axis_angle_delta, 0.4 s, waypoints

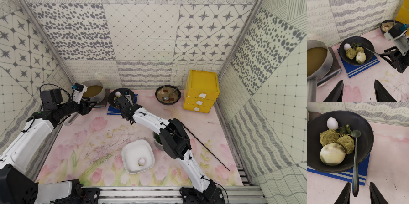R 471 91 112, 73 12 -67, 18 -98 1, 31. L 405 274 252, 75 -45 -48, -51 -86 2, 50. Camera -46 -58 800, 63 -1 -78, 0 -100 1

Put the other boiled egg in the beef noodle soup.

right position: -6.2 -0.5 3.9; rotation: -0.33 0.64 0.69 6.5; gripper: 4.2
left position: 0.0 0.0 0.0; gripper: 5.0
